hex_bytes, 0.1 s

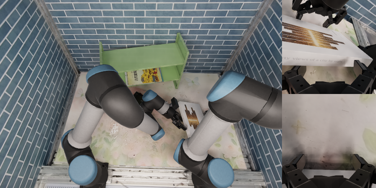R 421 984 403, 17 98 3, 17 0 -99, 85. L 243 917 387, 75 54 -38, -5 -53 -85, 85. Camera 1000, -1 83 55, 100 2 0

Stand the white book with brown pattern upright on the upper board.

8008008008008008000038398117FD7FA81571F003
